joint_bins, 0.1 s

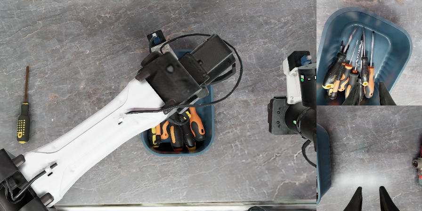R joints 13 69 51 -52 1 11, 256 -251 124, 33 6 -94, 3 -100 -5, 28. L joints -52 122 108 -64 -6 -72, 299 -46 110, 20 -9 -98, 36 -92 16, 29. Camera 159 -1 777, 16 0 -99, -1 -100 0

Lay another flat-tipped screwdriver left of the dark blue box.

128 128 128 128 128 128 75 128 130 129 128 128 128 79
